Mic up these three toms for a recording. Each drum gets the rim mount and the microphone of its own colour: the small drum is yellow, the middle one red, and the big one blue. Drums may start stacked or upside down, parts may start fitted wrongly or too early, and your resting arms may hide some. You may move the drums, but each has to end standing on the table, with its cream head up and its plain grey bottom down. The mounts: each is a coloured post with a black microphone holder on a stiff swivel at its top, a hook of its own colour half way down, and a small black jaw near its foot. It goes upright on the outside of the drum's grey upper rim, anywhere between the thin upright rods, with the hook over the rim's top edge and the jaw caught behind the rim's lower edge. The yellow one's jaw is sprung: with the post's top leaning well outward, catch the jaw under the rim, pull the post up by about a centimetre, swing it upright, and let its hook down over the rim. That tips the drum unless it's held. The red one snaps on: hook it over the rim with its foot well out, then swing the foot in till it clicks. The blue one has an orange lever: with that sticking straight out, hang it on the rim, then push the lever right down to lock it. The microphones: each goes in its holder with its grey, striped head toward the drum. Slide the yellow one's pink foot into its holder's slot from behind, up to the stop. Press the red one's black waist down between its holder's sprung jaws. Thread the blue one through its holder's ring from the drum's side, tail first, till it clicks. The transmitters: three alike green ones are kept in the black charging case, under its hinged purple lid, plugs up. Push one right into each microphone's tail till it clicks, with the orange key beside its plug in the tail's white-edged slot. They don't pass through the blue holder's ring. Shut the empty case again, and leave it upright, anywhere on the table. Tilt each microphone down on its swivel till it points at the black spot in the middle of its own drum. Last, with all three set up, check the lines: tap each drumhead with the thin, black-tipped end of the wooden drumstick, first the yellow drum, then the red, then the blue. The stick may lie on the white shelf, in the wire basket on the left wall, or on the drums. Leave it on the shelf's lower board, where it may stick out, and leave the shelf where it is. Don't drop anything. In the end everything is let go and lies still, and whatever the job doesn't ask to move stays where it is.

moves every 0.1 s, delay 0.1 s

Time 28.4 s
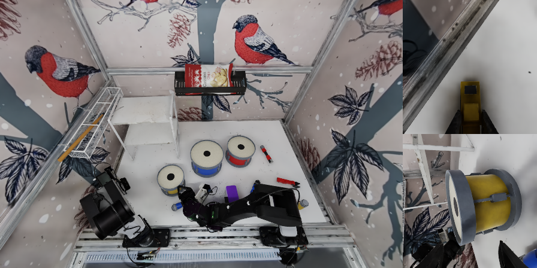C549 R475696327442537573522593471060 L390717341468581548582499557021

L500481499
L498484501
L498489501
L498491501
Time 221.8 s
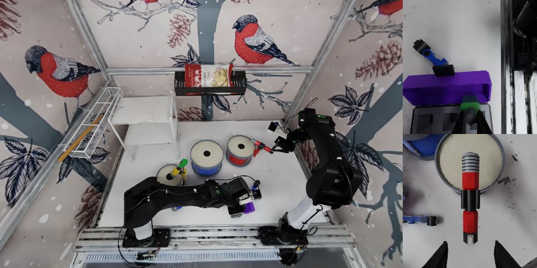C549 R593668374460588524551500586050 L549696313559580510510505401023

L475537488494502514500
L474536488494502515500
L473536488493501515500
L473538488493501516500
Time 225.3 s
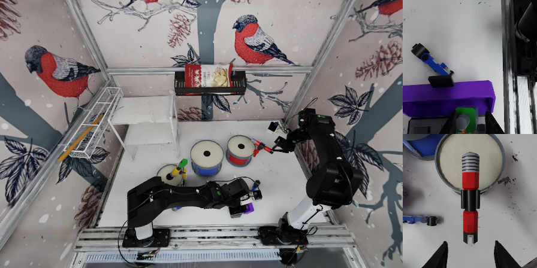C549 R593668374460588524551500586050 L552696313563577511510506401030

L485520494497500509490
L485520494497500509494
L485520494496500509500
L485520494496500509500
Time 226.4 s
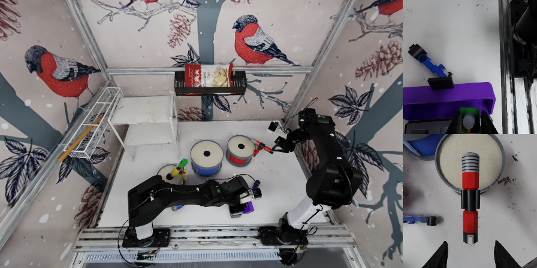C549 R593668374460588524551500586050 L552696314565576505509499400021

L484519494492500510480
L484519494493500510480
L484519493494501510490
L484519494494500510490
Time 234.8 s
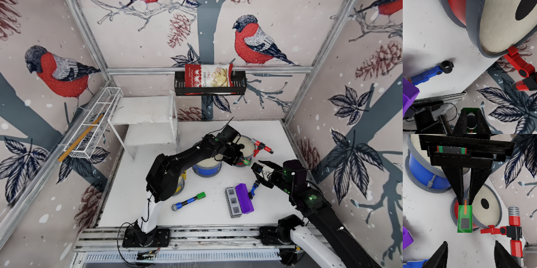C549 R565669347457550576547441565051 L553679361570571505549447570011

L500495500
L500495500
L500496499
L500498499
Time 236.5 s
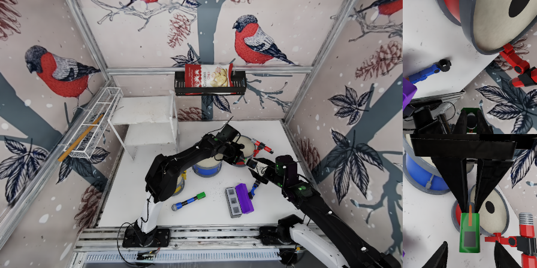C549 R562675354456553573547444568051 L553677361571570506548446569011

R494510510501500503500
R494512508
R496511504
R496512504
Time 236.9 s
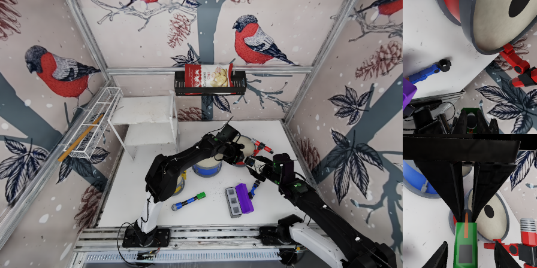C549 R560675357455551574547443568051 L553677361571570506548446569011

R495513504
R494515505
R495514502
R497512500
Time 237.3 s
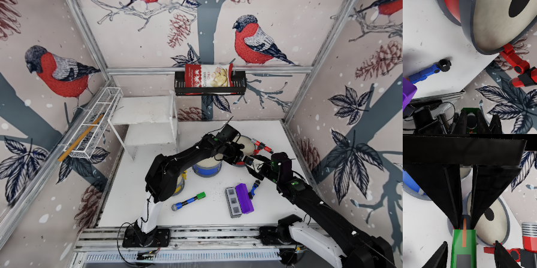C549 R559676359455550574547444568051 L553677361571570506548446569011

R499510499
R500511499
R500512498498501501460
R500513498498501501460
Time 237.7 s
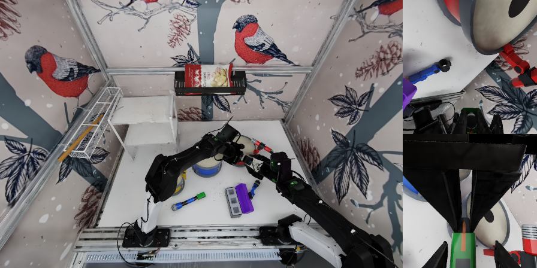C549 R559676359454550574548444568032 L554677361571570507548445569011

R500511499498501500468
R502508500498502499478 L499502497
R503507500498502499478 L500502497
R503507499498502499478 L500501497
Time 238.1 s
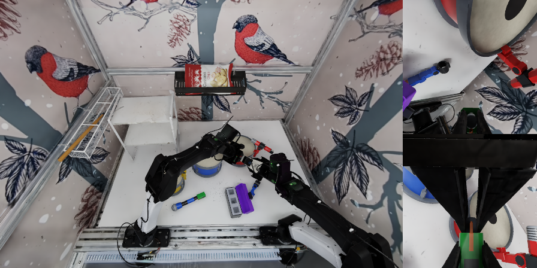C549 R558677359453549573548444568023 L553677361570571508548445568011

R503506499 L500501498
R503506499 L500501498
R504505499 L501500498
R504505500 L501500498
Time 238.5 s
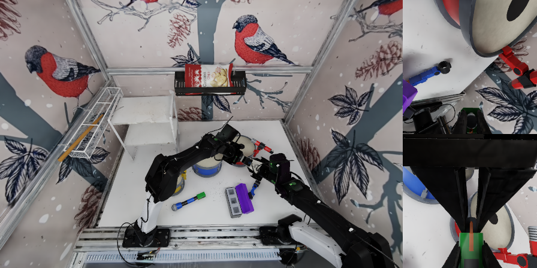C549 R558678359453549573548445568023 L553678361570571507548446569011

R504505500 L501500498
R504505499 L501500498
R503505499 L501500498
R503505499
R503504500
R503504500 L501499499
R503504499
R502504499
R502504499 L501499499
R502503499 L501499499499501499524
R502503499 L501499499499501499524
R501502499 L501499499500501499519
R493488502503496503490 L499501504503499501500
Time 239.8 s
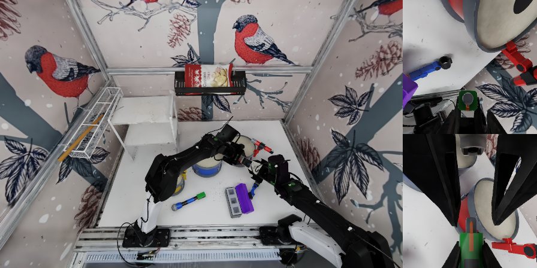C549 R561684358460557572549446569023 L554677359572569503548447570034

R490480504506495505490 L498502506504499502500
R489479504506494505490 L498503506504499502500
R490480504506495505490 L498503506504498502500
R491480505506496505490 L498502505503499502500
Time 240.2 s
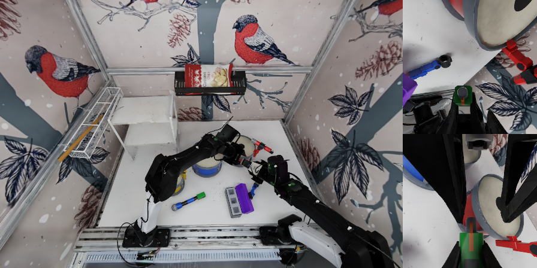C549 R560683357458556571548447570023 L554677360572569504548447570034

R494483505506498504490 L490494503503499502500
R497488504504499502490 L482485500
R509494496500499503490 L476479499506502503500
R520499490496499505490 L470475500512504505500
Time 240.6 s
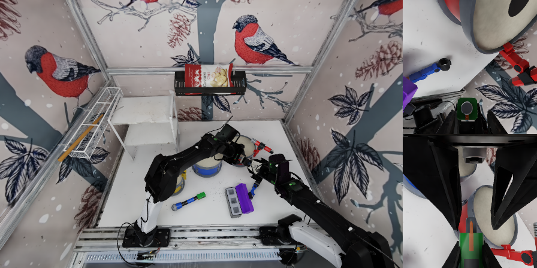C549 R559679359454550573548445569024 L552675361571570506548445568034

R533503485491499507490 L475483500515506506500
R535511479486496508490 L483496500515507508500
R533518475482493509490 L489508500514507509500
R530518476481490511490 L492513501514507510500
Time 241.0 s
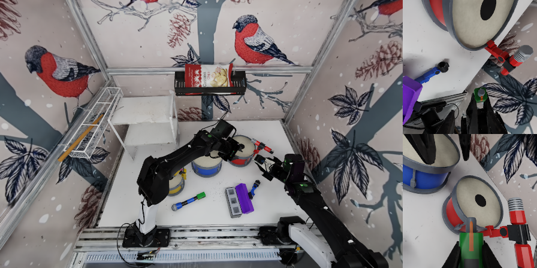C549 R575676358455549575556451566024 L547669362569571514554436555034

R527518479480488513490 L492512501514507510500
R525517482480487514490 L495507501515508509500
R509517482484487513490 L496505499512506507500
R506516485485488514490 L497504499512506507500
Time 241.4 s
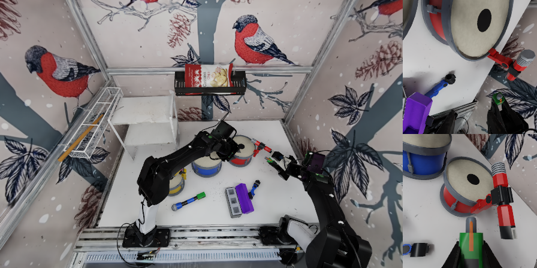C549 R591678359450555567559465573024 L545672364564574520562435543034

R508511489485488515490 L496503500513506507500
R521510497483491517490 L497500502515507507500
R512511493485493514490 L498499501512506505500
R505510493485493515490 L498498502515507506500
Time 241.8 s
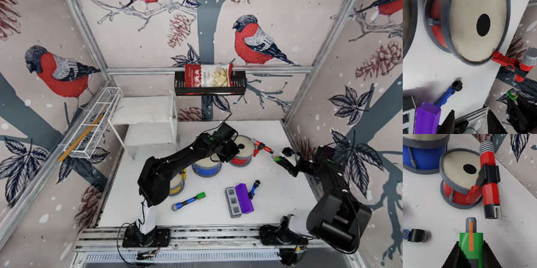C549 R601680363442556559557475579024 L545674364560576524569435533034

R503508497484493517490 L498497503518508507500
R503507499484494517490 L498496502516507507500
R501508500484496516490 L498495503518508508500
R494506498484496517490 L497494505520509509500
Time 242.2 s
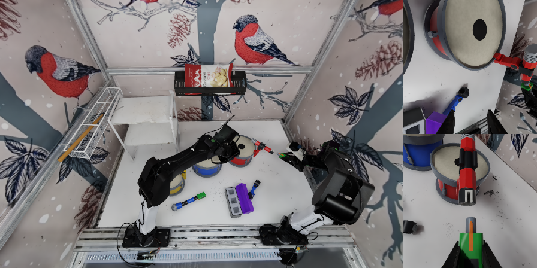C549 R606681368437557553553481582024 L544675365557577529575437521034

R489504495486497515490 L497494506523511511500
R486505490487498514490 L497494506524512512500
R482506483488499513490 L497493506525512513505
R483505483488499513490 L496492507525512514505
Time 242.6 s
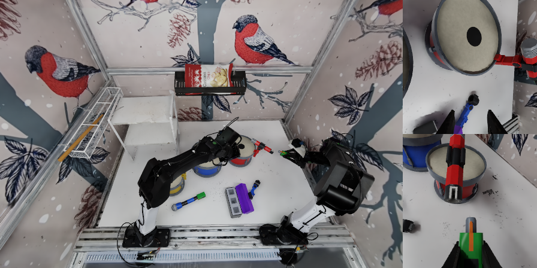C549 R609681371434557550552486584024 L544676367551577538584445498036

R483505484489499512490 L496491507525511514500
R483505484489499512490 L496490508525511515500
R485505486490499511490 L496490507525511515500
R488505487491500509490 L497489508524511516500
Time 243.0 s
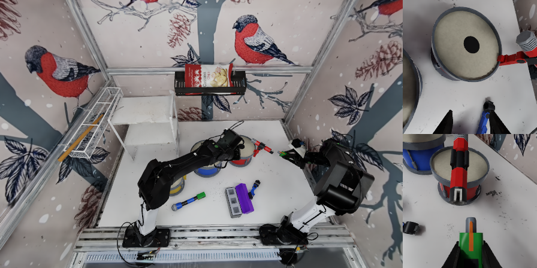C549 R607681370432555548553491585024 L543676368545575548589460478039

R490504489493500507490 L497489508524511516500
R493503491494500504490 L497488508524511516500
R495502494496500503490 L498489507524510517500
R498501497 L498488507524510517500
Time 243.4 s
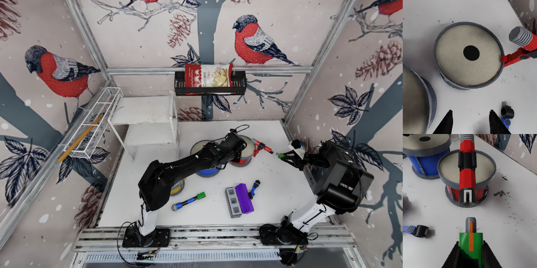C549 R605682367429554545553499585024 L543675370540572558590482461039

R499501499 L499486507523510517500
L498486507523510518500
L499486507523509518505
L499487506523509518505
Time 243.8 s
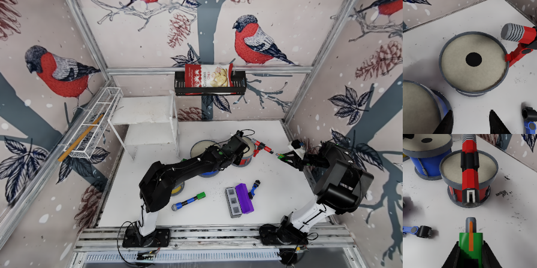C549 R605682367428554544553500585024 L543674371535566567586506449041

L501488505522509519500
L501487505522509519500
L503487505522509519500
L504490505521508520500
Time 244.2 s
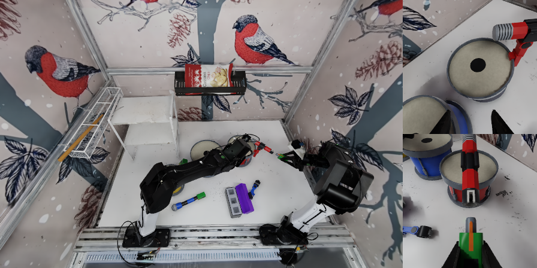C549 R605682367428554544553500585024 L544672372531559575576531443043

L505491504521508520500
L507493504521508520500
L509498503520508521500
L510501503519507522500
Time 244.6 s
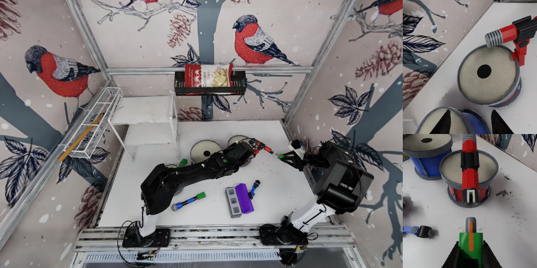C549 R605682367428554544553500585024 L546668372530550582562555444043

L513504503519507522500
L515509503519508523500
L518511502519508523500
L520511501519508522500
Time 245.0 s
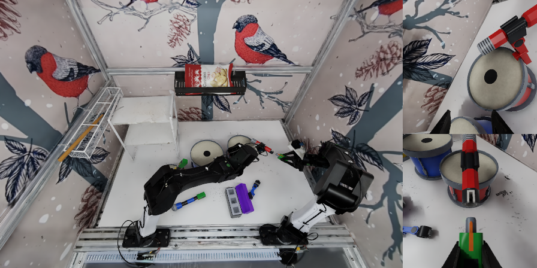C549 R605682367428554544553500585024 L550667372529541587542576450043

L523511499519508521500
L525511498519509520500
L527512497519510519500
L529513497520510519500
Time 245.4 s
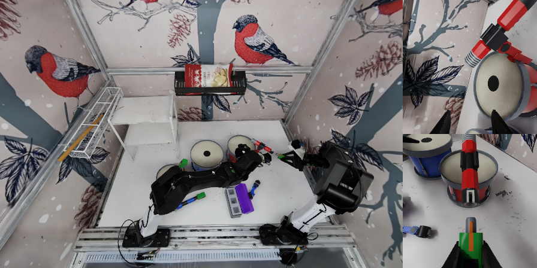C549 R605682367428554545553500585024 L558669371531532590520590461043

L531514495520510518500
L533514494521511517500
L535513491521512515500
L535510491522512512500
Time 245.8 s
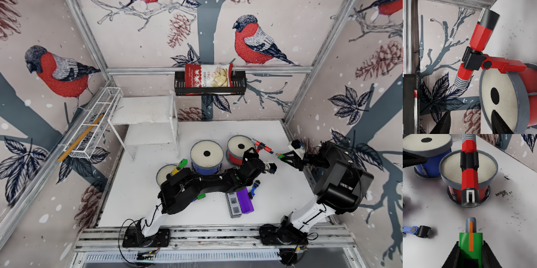C549 R605682367428554545553500585024 L567674369537522590498597477043

L526506493517509507500
L524503492516509505500
L523500492515508504500
L523501491514508503500
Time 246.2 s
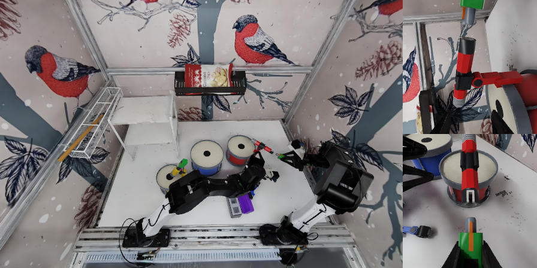C549 R605682367428554545553500585024 L573676368543512590486599493043

L521504491511507502500
L520502494509506500500
L518496498507505498500
L518495501507505497500
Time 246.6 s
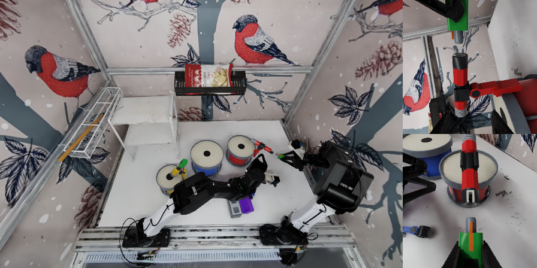C549 R605682367428554545553500585024 L577679366547508588480598502043

L517497501506505498500
L516500502505504498500
L515503502505504499500
L512502502504503498500
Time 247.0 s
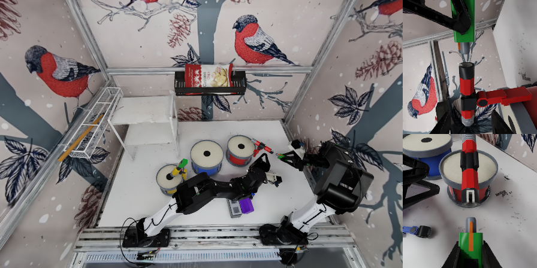C549 R605682367428554545553500585024 L581678367549504587479597507043

L509501500502503497500
L507500500501502497500
L506499500501502496500
L506499500501502496500
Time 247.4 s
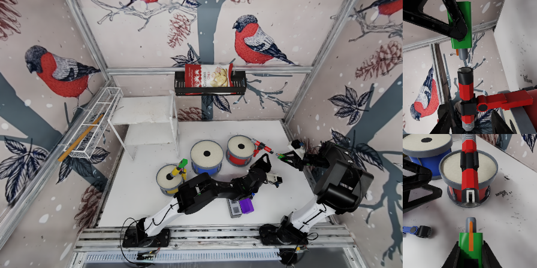C549 R605682367428554545553500585024 L581678367550504587478597509043

L506500500501502496500
L505501500501502497500
L503502500
hold
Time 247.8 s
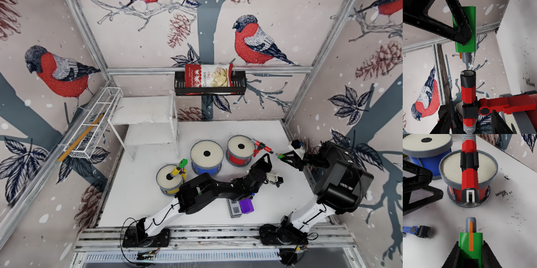C549 R605682367428554545553500585024 L583678366552502586480597510043

hold
hold
hold
hold
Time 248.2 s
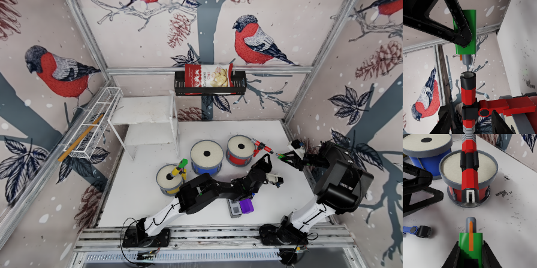C549 R605682367428554545553500585024 L583678366552501585481598511043

hold
L504500508
L508500515500498500500
L511501521
L508506523499498502500
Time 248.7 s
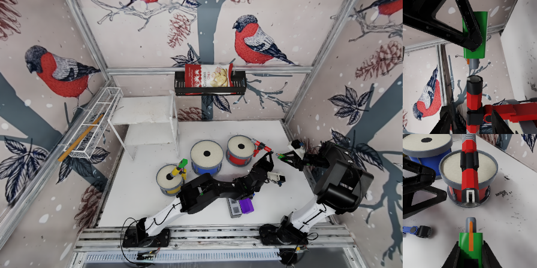C549 R605682367428554545553500585024 L586675369552497586485598512043

L506511521498498504500
L503513514498499505500
L504512510498499505500
L504511508498500505500
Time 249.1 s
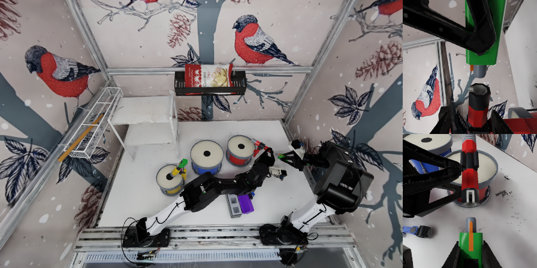C549 R605682367428554545553500585024 L588676374550497587485598512043

L504509509498500504500
L502509509498499504500
L501510510498499504500
L502511510498499504500
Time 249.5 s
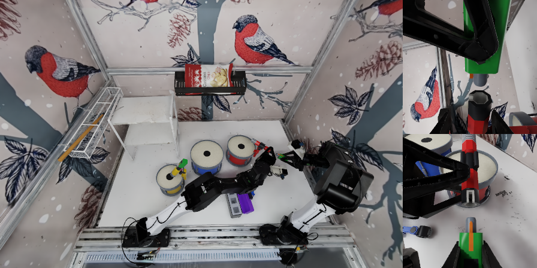C549 R605682367428554545553500585024 L590675376550497587485598512043

L502511510498500504500
L501511508498500504500
L500510505498500504500
L499509504498500504500
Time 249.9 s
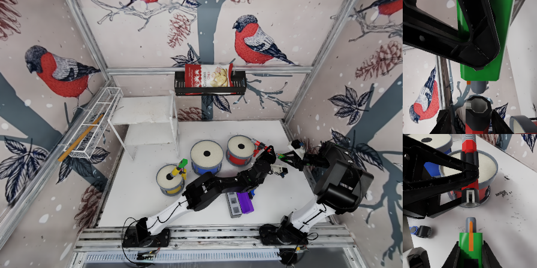C549 R605682367428554545553500585024 L590676378550497587485598512043

L499509503498500504500
L499508503498499504460
L499508503498499503460
L499506503499499503479
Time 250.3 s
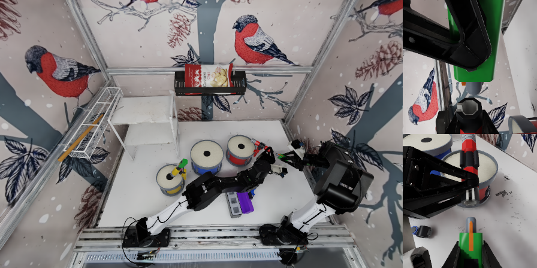C549 R605682367428554545553500585024 L590677378550499586483598511022

L499504502499499501479
L499504502499499501479
L499503502
L498503502
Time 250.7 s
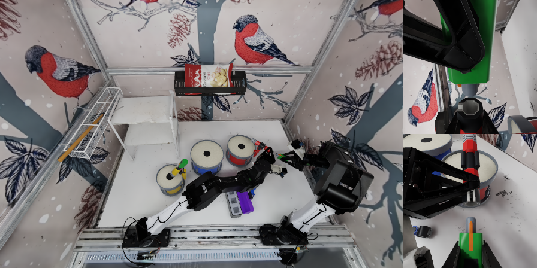C549 R605682367428554545553500585024 L591677378550500586482598511022

L498503501
L498503501
L498503501
L499503501
L499503501
L499503501
L499503501
L499503500
L499503500
L499503500
L499503500
L499503501
L499503500
L499503500
L499503500
L499503500
L500502500
L500503500
L499503500
L500502500
L500502500
L500502500
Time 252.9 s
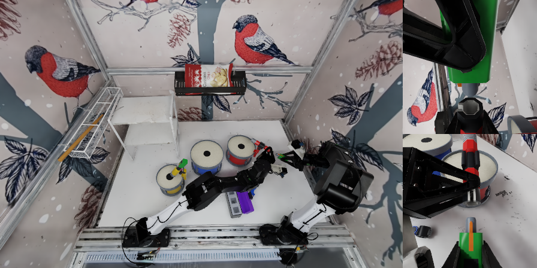C549 R605682367428554545553500585024 L590677378550500587483598511022

L500502500
L500502500
R499499501500499500490 L500502500
R497498503501498501490 L500502500
R495497505 L500502500
R494496506 L500502500
R493493507 L500502500
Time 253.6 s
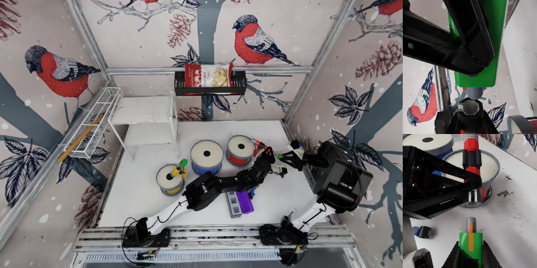C549 R603683367427554543551501586024 L590677378550500587483598511022

R494493508 L500502500
R497493507 L500502500
R499492505 L500502500
R501492504 L500502500
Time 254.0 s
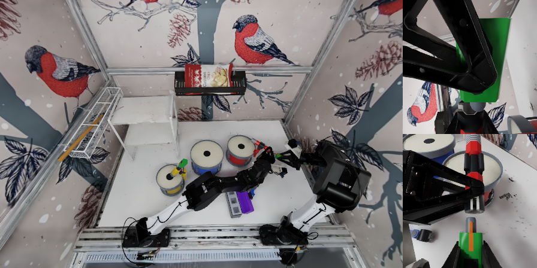C549 R602683368427554542550502586024 L590677378550500587483598511022

R500492503
R501492503 L500502500
R501492503
R500492503
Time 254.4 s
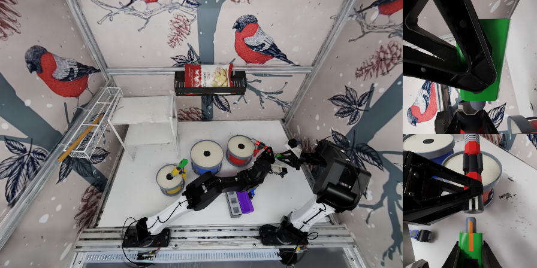C549 R602683369427554542551502586024 L590677378550500587483598511022

R500493503
R500493502
R500494502
R500495502
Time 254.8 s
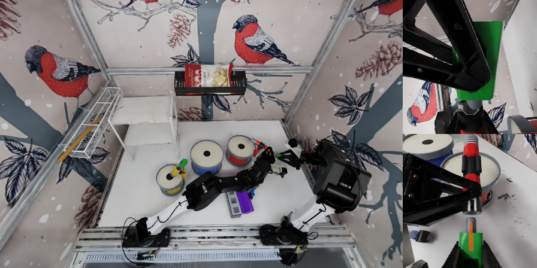C549 R602682369427553543551500586024 L590677378550500587483598511022

R500497501
hold
hold
hold
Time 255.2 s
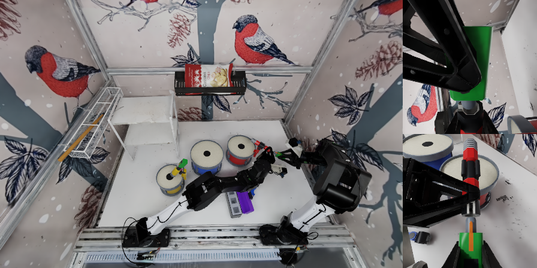C549 R602681369427553544551499586024 L590677378550500587482598511022

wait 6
R499501501499499500490
R498501501
R497501502499498500490
R497503501
R497503501499498501490
R496503502
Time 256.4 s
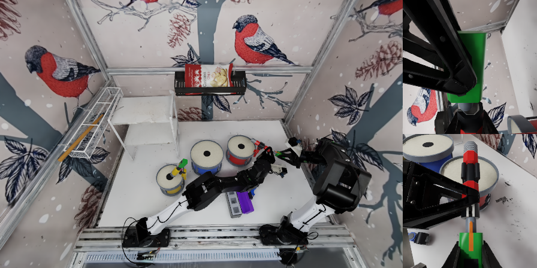C549 R601680370427553544550498586024 L590677378550500587483598510022

R495503503
R494503503499497501490
R493503504 L501502500
R491503505 L501502499
R492503504 L502502499
